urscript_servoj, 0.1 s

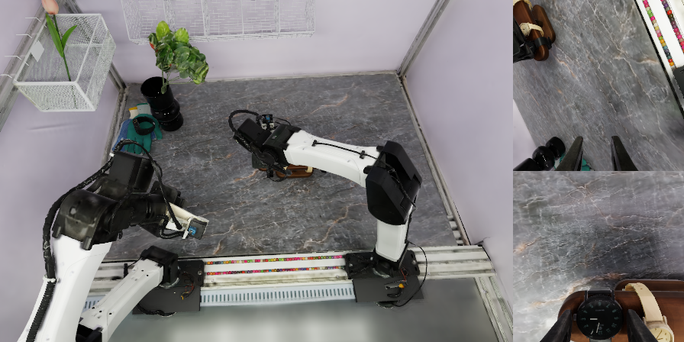R joints 52 112 89 -49 23 48, 318 1 105, 47 -1 -88, 0 -100 1, 48. L joints -22 44 64 -85 13 96, 117 217 230, 30 -36 -88, -79 42 -45, 24. Camera -110 40 841, 46 0 -89, -4 -100 -2
servoj([0.9129, 1.9461, 1.5456, -0.8597, 0.3958, 0.8357]) # right
rq_move(119) # right
servoj([-0.3831, 0.7614, 1.1234, -1.4800, 0.2238, 1.6702]) # left
rq_move(189) # left

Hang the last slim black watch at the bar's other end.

servoj([0.9242, 1.9285, 1.5645, -0.9064, 0.3980, 0.8482]) # right
rq_move(122) # right
rq_move(187) # left
